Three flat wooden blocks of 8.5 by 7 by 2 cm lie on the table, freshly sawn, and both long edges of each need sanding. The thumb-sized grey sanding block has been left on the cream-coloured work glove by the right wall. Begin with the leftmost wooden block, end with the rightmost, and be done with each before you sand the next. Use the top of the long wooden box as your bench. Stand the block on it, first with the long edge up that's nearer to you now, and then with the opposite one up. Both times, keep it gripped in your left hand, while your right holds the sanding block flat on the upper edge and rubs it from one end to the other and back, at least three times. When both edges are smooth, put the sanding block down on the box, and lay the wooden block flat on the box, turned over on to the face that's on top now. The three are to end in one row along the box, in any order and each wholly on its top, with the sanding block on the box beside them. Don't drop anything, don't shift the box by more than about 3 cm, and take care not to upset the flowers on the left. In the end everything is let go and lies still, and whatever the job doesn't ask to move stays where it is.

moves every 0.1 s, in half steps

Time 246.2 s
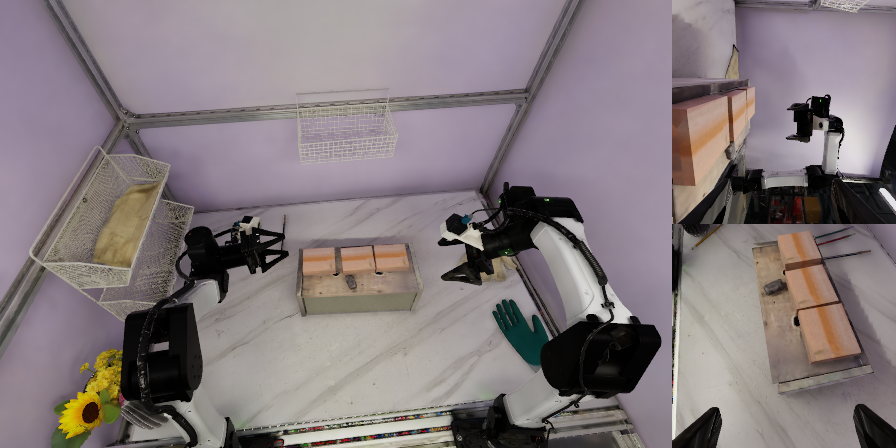C551 R557655347425566509512500599089 L466659362597501526500400504061

R496488499
R500494502
R501496504
R501498504
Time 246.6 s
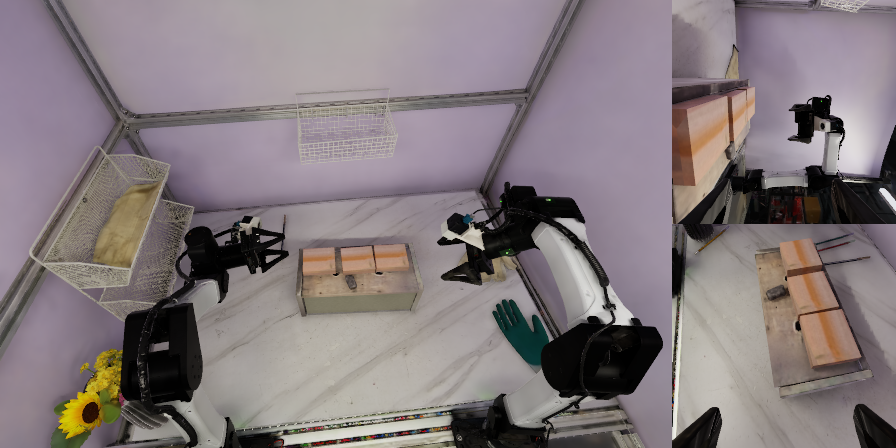C551 R556653347424565509512500599089 L466659362597501526500400504061

hold
hold
hold
hold
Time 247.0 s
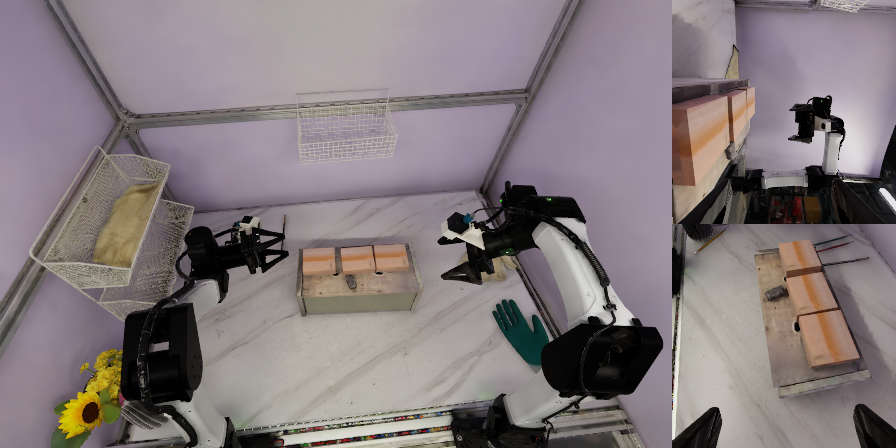C551 R556653347424565509512499599089 L466659362597501526500400504061

hold
hold
hold
hold
